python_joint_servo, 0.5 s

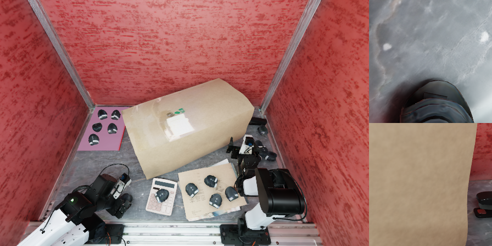R joints -1 91 14 75 6 3, 375 -333 142, 99 -13 -5, -13 -99 -2, 91. L joints -34 31 24 -57 0 0, 123 223 61, 36 -24 -90, -56 -83 -1, 90. Camera -122 -45 878, 64 -1 -77, 0 -100 1
right.servo_j([-0.023, 1.586, 0.240, 1.305, 0.102, 0.049])
right.gripper.move(0.091)
left.servo_j([-0.585, 0.537, 0.414, -0.997, 0.000, 0.005])
left.gripper.move(0.090)

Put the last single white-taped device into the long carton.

left.servo_j([-0.586, 0.611, 0.274, -0.801, 0.006, 0.011])
left.gripper.move(0.091)
